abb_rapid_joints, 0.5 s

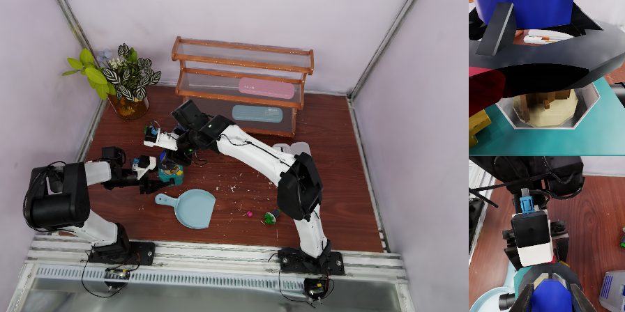R joints 55 116 107 -41 -27 -30, 254 172 201, -3 73 -69, 100 5 1, 30. L joints 13 89 31 -22 76 81, 244 188 91, 24 -94 -25, -97 -25 0, 58. Camera -135 -40 883, 51 0 -86, 4 -100 2
T_ROB_R: MoveAbsJ [55.5,116.1,107.1,-41.0,-26.9,-30.0], vmax, fine, tool0;
T_ROB_R: g_MoveTo 29.5;
T_ROB_L: MoveAbsJ [12.9,89.0,30.9,-22.4,75.5,80.5], vmax, fine, tool0;
T_ROB_L: g_MoveTo 58.0;

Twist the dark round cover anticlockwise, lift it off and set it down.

T_ROB_R: MoveAbsJ [55.4,115.3,107.0,-43.4,-27.5,-30.3], vmax, fine, tool0;
T_ROB_R: g_MoveTo 0.0;
T_ROB_L: MoveAbsJ [12.9,89.0,30.9,-22.4,75.7,80.6], vmax, fine, tool0;
T_ROB_L: g_MoveTo 17.1;
